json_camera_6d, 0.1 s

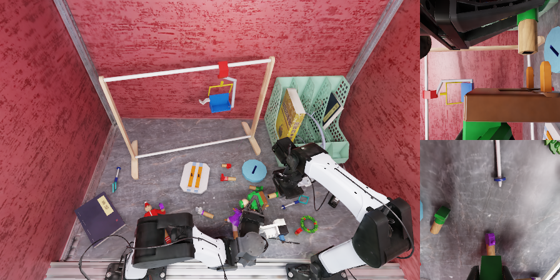R 258 196 812, -6 63 77, 29 75 -59, 17. L 150 206 750, 27 -74 62, -6 63 77, 24. Camera 890, 2 -63 -77
{"right": {"position": [0.258, 0.196, 0.812], "rotation": [0.956, -0.185, 0.227, 0.287, 0.752, -0.594], "gripper": 0.017}, "left": {"position": [0.150, 0.206, 0.750], "rotation": [0.962, 0.243, -0.123, -0.060, 0.630, 0.774], "gripper": 0.024}}

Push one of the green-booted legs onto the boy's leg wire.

{"right": {"position": [0.255, 0.196, 0.813], "rotation": [0.955, -0.187, 0.229, 0.289, 0.752, -0.593], "gripper": 0.000}, "left": {"position": [0.151, 0.206, 0.750], "rotation": [0.962, 0.244, -0.122, -0.061, 0.630, 0.774], "gripper": 0.000}}
